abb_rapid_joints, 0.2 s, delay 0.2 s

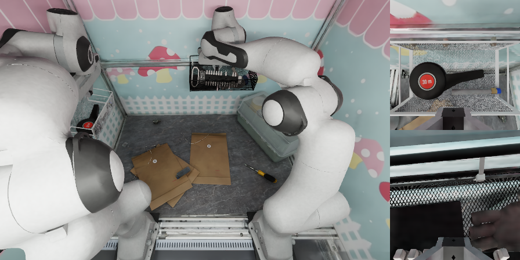R joints 10 25 12 -74 -10 107 73, 679 -83 419, 16 -2 -99, -10 -100 0, 0. L joints 30 -26 -11 -124 9 103 -26, 405 467 477, -1 24 -97, 100 -2 -1, 0. Camera -127 37 887, 63 0 -78, 0 -100 -1
T_ROB_R: MoveAbsJ [10.1,25.1,11.8,-74.1,-9.6,106.6,73.5], vmax, fine, tool0;
T_ROB_R: g_MoveTo 0.0;
T_ROB_L: MoveAbsJ [29.6,-25.9,-11.3,-124.4,8.5,103.2,-25.8], vmax, fine, tool0;
T_ROB_L: g_MoveTo 0.0;

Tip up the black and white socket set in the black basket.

T_ROB_R: MoveAbsJ [9.8,22.6,11.8,-78.3,-9.4,107.5,73.8], vmax, fine, tool0;
